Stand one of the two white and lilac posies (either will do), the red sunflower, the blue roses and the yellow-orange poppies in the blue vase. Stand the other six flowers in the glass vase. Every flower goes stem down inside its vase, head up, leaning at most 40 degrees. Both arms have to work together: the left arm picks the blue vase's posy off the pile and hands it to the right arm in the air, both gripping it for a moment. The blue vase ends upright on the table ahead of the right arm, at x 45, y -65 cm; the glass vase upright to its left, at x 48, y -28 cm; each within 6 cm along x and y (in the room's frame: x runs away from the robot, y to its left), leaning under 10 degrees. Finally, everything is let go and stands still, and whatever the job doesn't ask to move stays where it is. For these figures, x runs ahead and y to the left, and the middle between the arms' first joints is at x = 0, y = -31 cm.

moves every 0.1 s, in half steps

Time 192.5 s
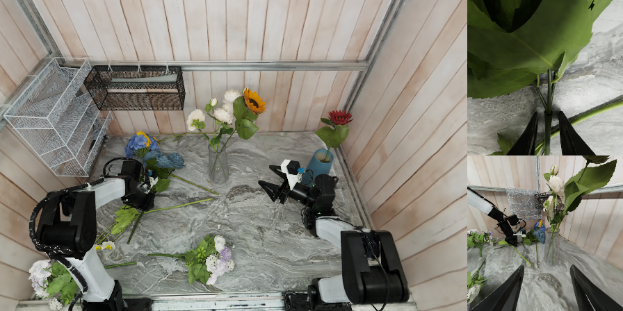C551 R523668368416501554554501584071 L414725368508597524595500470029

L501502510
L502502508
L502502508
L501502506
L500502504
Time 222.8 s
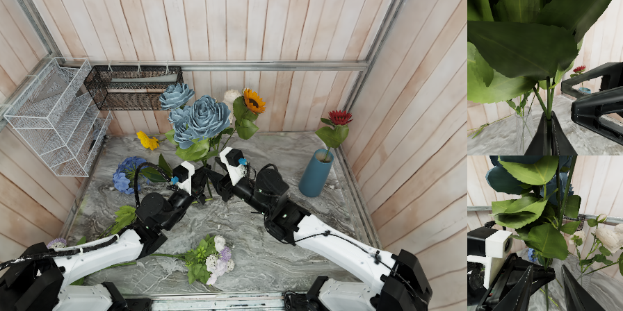C551 R481635353421498562562500579043 L480644359557480580582502442006

R473478521506498509500
R477484518506500506500
R478486517506500506500
R479488515504500505500
R480490516
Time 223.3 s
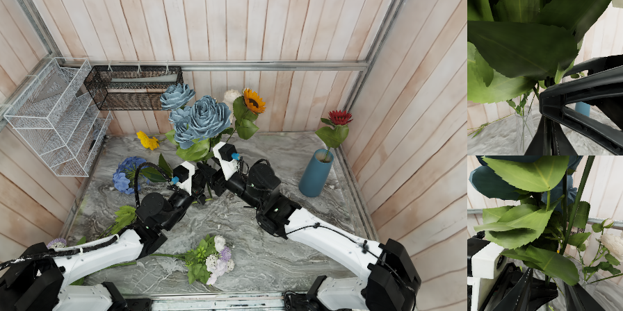C551 R476633356421496561561500579043 L480645359557480580582503442006

R483490515
R483490515
R485492512
R489494510
R493494507
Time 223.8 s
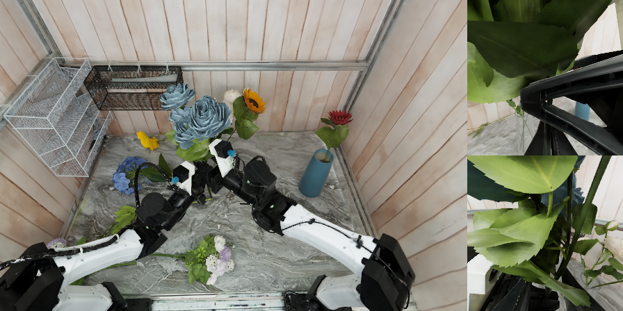C551 R474633358421496561561500579043 L480645359557480580582503442006

R496494507505500503460
R496494507504500505460
R497496505503500502481
R496498500502498501492
R496498500502498501493
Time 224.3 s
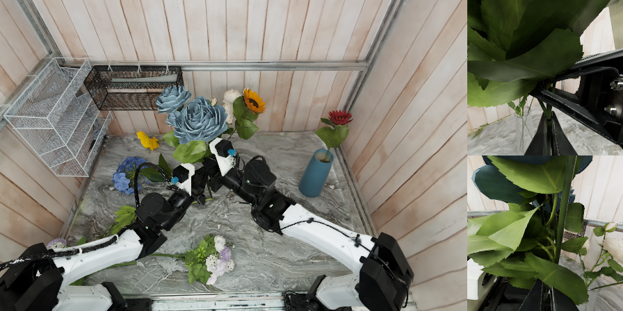C551 R474632358421494562562500579008 L480644358557480579581503442006

R496500500502500501493
hold
hold
hold
hold
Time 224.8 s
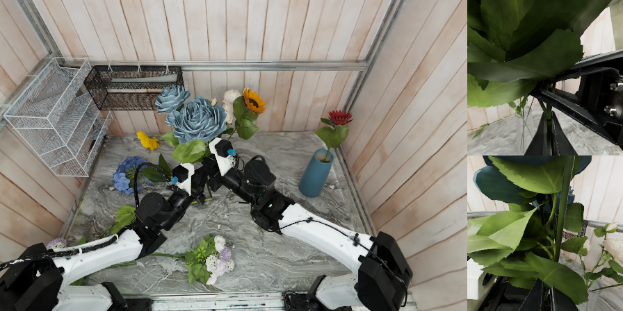C551 R474632359421493561561500579008 L480644359557480580582503442006

L502502501500500500526
L502502501500500500526
L503502499500500500518
R510494504
R510494504
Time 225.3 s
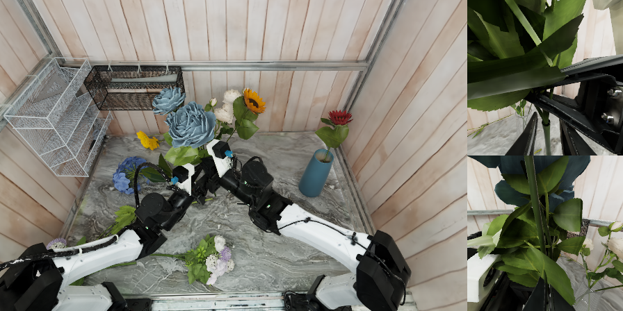C551 R473633358421494561561500579003 L480644359557480580582502443030

R508494503
R507494500 L483510478
R506494499 L467518455496500502500
R506494499 L458520446
R506494499 L454526445489500507500
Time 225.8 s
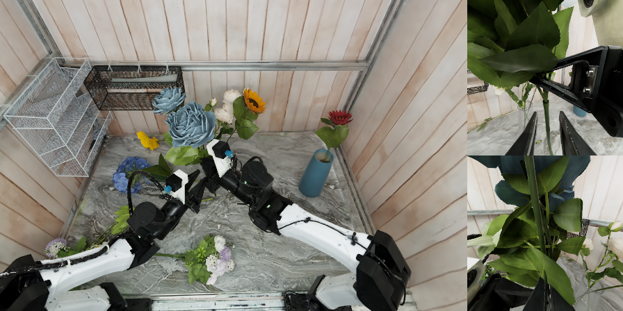C551 R473633358421494561561500579003 L475646352557480580582502442030

R506494499 L457548452480500513500
R504494498 L472560469477500518500
L478576472470500521500
L482584477466500524500
L478588475466500524500
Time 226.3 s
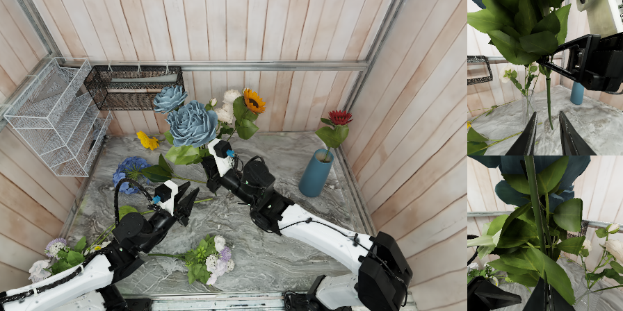C551 R473632358421493561561500579003 L470650345558490581581502442030

R499504502 L483570482474498519500
R499504502 L485566486475498517500
L487562487478500517500
L485556486479500515500
L485548486483500513500
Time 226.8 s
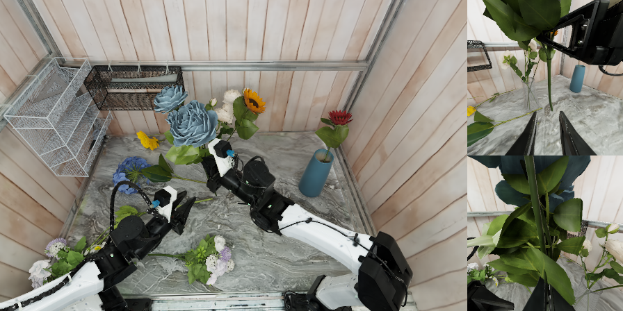C551 R473632358421493561561500579003 L467658342558503581581501442030

L487546487483500513500
L489546488484500511500
L489544488484500511500
L489542488485500509500
L490536489487500509500
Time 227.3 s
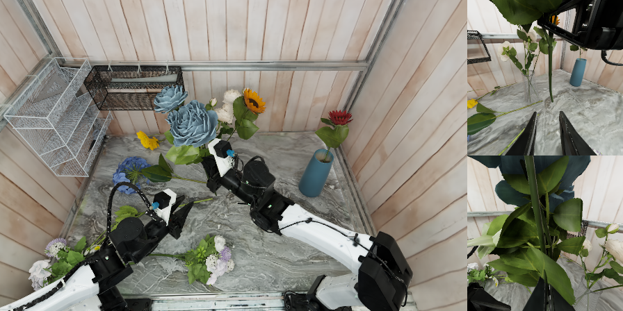C551 R473632358421493561561500579003 L465662340558510581581501442030

L494530491490500508500
L495526492491500506500
L496522495492500505500
L495520497493498503500
L495516497495498504500
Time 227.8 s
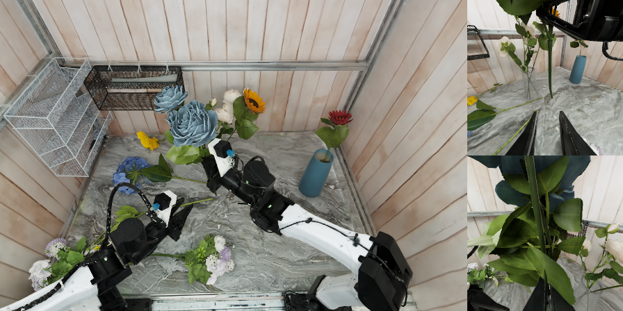C551 R473632358421493561561500579003 L465663339558513580581501442030

L497514498
L498510499
L498506499
hold
hold
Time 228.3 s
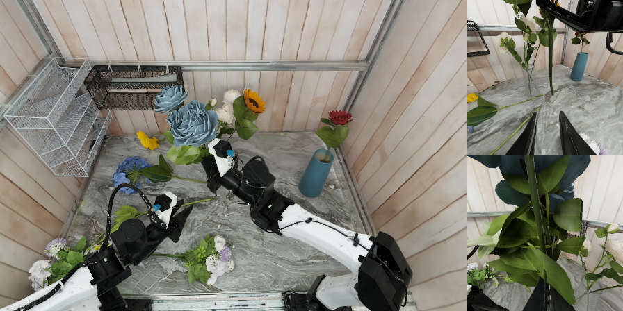C551 R473632358421493561561500579003 L464665339557516581582501442030

hold
hold
R539476506502512501498
R581450510503524502498
R616424514505536503498
R635404511508542505498
